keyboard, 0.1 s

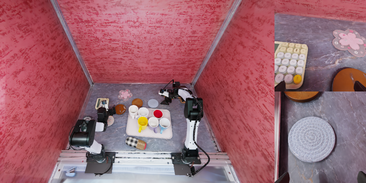R 235 863 627, -66 73 17, 21 -3 98, 93. L -257 843 533, 1 37 93, 100 -9 2, 95. Camera 928, 0 76 64, 100 0 0

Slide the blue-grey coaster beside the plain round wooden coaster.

R> a2 f1 w1 q1
